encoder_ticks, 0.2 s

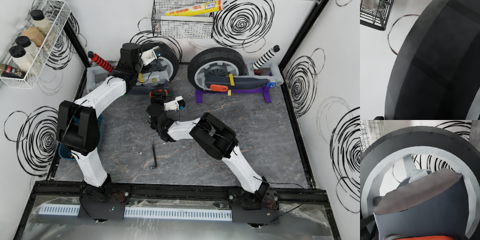R joints 56 137 85 51 56 92, 439 98 149, 100 0 0, 0 2 -100, 56. L joints -16 107 84 3 -14 62, 560 183 259, 94 -3 -33, -32 -38 -87, 61. Camera -130 -11 886, 49 2 -87, 3 -100 0
2689,3601,3011,2627,2683,3096,56,1866,3267,3004,2081,1891,2752,61

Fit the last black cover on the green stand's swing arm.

2686,3613,3028,2617,2682,3085,15,1867,3268,2991,2062,1880,2739,21
